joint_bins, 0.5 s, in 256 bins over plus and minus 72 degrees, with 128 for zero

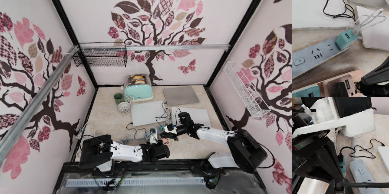R joints 31 79 30 2 -60 -45, 169 -35 128, -15 92 -36, 98 17 2, 13. L joints -81 89 40 -5 -43 -69, 162 -10 89, 74 -32 -59, -14 -93 33, 0. Camera -125 70 883, 64 0 -77, -1 -100 -1

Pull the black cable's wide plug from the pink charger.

128 128 128 128 128 128 0 129 128 128 127 129 129 0
